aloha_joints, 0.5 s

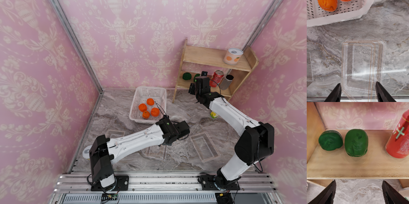R joints 17 101 87 -17 29 16, 511 -241 266, 85 -27 -45, -29 -96 1, 74. L joints -65 103 92 -77 -23 -53, 201 29 170, 37 13 -92, -16 -97 -20, 54. Camera -53 66 798, 63 0 -77, 0 -100 0
[-1.137, 1.790, 1.598, -1.341, -0.402, -0.930, 0.57, 0.289, 1.769, 1.511, -0.296, 0.510, 0.282, 0.78]

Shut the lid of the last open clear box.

[-1.005, 1.732, 1.572, -1.321, -0.128, -0.784, 0.43, 0.289, 1.769, 1.511, -0.296, 0.510, 0.282, 0.78]
